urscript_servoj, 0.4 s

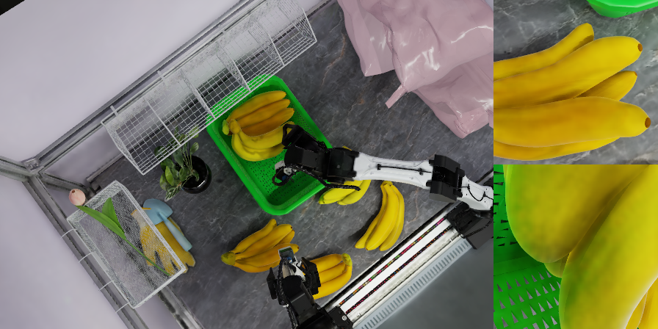R joints 42 135 118 -42 34 -75, 490 4 112, 70 -13 -70, 70 33 64, 76. L joints -6 47 50 -56 8 13, 222 256 192, 56 -20 -81, -37 -93 -2, 83. Camera 336 292 1587, 12 -9 -99, -62 -78 0
servoj([0.7307, 2.3590, 2.0642, -0.7266, 0.5911, -1.3047]) # right
rq_move(43) # right
servoj([-0.1055, 0.8198, 0.8708, -0.9833, 0.1437, 0.2322]) # left
rq_move(22) # left

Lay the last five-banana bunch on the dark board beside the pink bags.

servoj([0.7139, 2.4087, 2.1050, -0.6787, 0.5589, -1.3366]) # right
rq_move(45) # right
rq_move(19) # left
